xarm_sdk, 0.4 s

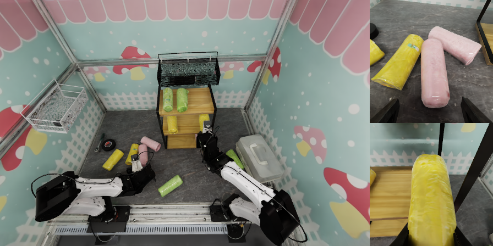R 340 -188 231, 94 1 -34, 1 -100 1, 42. L 240 176 61, 85 16 -49, 21 -98 3, 80. Camera -143 -94 893, 64 1 -77, 0 -100 -2
right.set_servo_cartesian([339.8, -188.2, 230.5, 177.6, -70.1, 2.9])
right.set_gripper_position(384)
left.set_servo_cartesian([239.6, 176.0, 61.4, 176.4, -60.4, 15.1])
left.set_gripper_position(726)

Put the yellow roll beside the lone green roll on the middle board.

right.set_servo_cartesian([392.3, -178.0, 207.9, 178.8, -70.5, 4.3])
right.set_gripper_position(0)
left.set_servo_cartesian([265.9, 172.4, 22.4, 181.8, -61.3, 10.0])
left.set_gripper_position(733)
